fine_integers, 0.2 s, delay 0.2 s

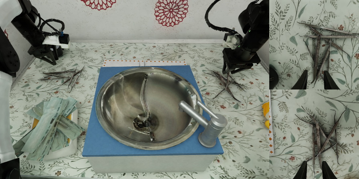R 421 -324 84, 24 1 -97, 5 -100 1, 27. L 490 372 83, 7 -25 -96, -100 -6 -6, 27. Camera -71 13 486, 70 3 -72, 3 -100 -2
42077,-32356,8395,-31169,-801,-3769,2698,48965,37213,8321,21658,-20574,3445,2724

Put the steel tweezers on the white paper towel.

41803,-31964,5483,-31166,-802,-3802,1490,49008,36300,4894,20912,-21493,3534,1804
